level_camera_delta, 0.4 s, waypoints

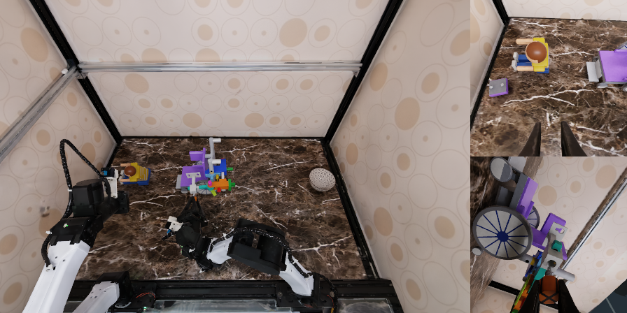R -151 749 396, -7 2 100, -47 -88 -1, 19. L -385 676 381, -5 65 76, 100 0 7, 20. Camera 888, 1 77 64, 100 -1 0

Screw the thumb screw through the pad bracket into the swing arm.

R499500504500500500494 L500500500500500500501
